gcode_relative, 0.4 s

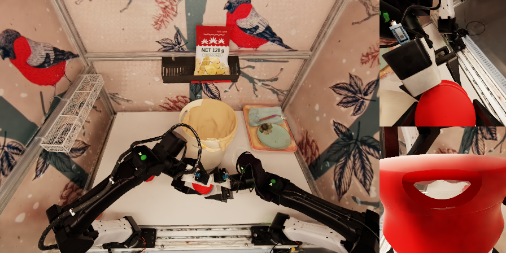R 134 -9 215, 0 92 -39, 99 5 13, 70. L 123 19 291, -14 -75 -65, -87 40 -27, 64. Camera -121 60 889, 64 -1 -77, -2 -100 0

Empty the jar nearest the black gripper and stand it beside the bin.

T1 G91 G1 X-2.7 Y0.9 Z0.9 A-0.1 B0.2 C0.5 S29.5
T2 G91 G1 X-0.5 Y0.5 Z0.8 A-1.4 B9.0 C28.0 S22.5
